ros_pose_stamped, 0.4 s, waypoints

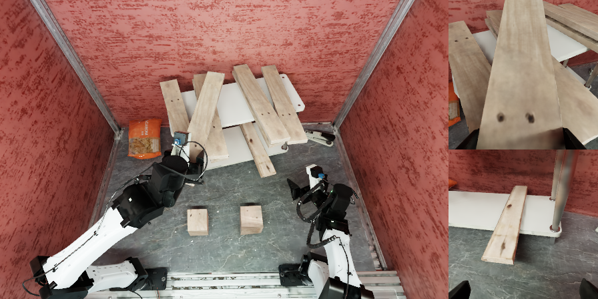R 309 -302 189, 89 36 -28, 37 -93 -1, 92. L 295 79 407, 90 -25 -34, -27 -96 0, 65. Camera -99 -18 1005, 56 0 -83, -3 -100 -2
right_pose: {position: {x: 0.3091, y: -0.3017, z: 0.1885}, orientation: {x: -0.785, y: -0.148, z: -0.589, w: 0.119}}
right_gripper: {position: 0.0919}
left_pose: {position: {x: 0.2945, y: 0.0793, z: 0.4072}, orientation: {x: 0.812, y: -0.111, z: 0.567, w: 0.079}}
left_gripper: {position: 0.0650}

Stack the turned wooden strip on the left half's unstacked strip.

right_pose: {position: {x: 0.3424, y: -0.2636, z: 0.1696}, orientation: {x: -0.821, y: -0.135, z: -0.546, w: 0.099}}
right_gripper: {position: 0.0932}
left_pose: {position: {x: 0.3305, y: 0.1009, z: 0.4436}, orientation: {x: 0.821, y: 0.045, z: 0.568, w: -0.016}}
left_gripper: {position: 0.0468}
